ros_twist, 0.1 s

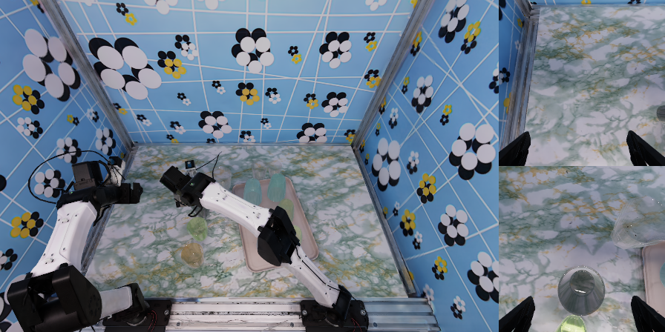R 354 147 149, 56 14 -82, 23 -97 -1, 91. L 341 382 193, 64 1 -77, 0 -100 -1, 91. Camera -112 -50 876, 63 1 -77, 0 -100 -1

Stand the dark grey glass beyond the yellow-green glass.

finished: true
